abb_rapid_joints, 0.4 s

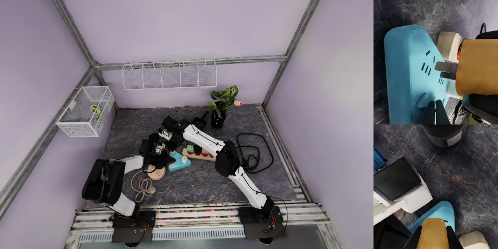R joints 48 144 139 -67 -11 1, 344 133 87, 6 36 -93, 75 -64 -19, 27. L joints -11 92 36 -5 47 -38, 282 122 51, 19 -78 -59, 14 -57 81, 0. Camera -111 26 876, 62 1 -78, -3 -100 -3
T_ROB_R: MoveAbsJ [48.4,143.8,139.3,-67.4,-11.0,1.5], vmax, fine, tool0;
T_ROB_R: g_MoveTo 27.2;
T_ROB_L: MoveAbsJ [-10.6,91.8,36.5,-4.8,46.8,-37.7], vmax, fine, tool0;
T_ROB_L: g_MoveTo 0.0;

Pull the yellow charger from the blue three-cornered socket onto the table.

T_ROB_R: MoveAbsJ [47.9,145.1,145.7,-70.3,-10.5,1.3], vmax, fine, tool0;
T_ROB_R: g_MoveTo 0.0;
T_ROB_L: MoveAbsJ [-10.7,92.8,35.4,-7.9,42.8,-37.8], vmax, fine, tool0;
